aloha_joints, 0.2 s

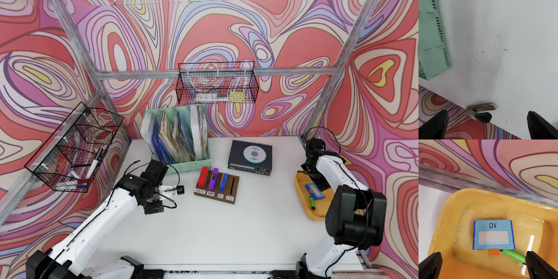R joints -13 101 77 -50 27 57, 360 -463 122, 17 -49 -85, -96 -28 -2, 89. L joints -22 72 62 -63 -15 60, 258 246 163, 37 14 -92, -91 -15 -38, 85. Camera -89 3 843, 70 3 -71, 1 -100 -3
[-0.388, 1.258, 1.086, -1.101, -0.267, 1.049, 0.95, -0.221, 1.760, 1.346, -0.868, 0.477, 1.003, 0.99]

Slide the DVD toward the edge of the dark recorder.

[-0.388, 1.258, 1.086, -1.101, -0.267, 1.049, 0.95, -0.180, 1.769, 1.589, -1.096, 0.436, 1.029, 1.00]
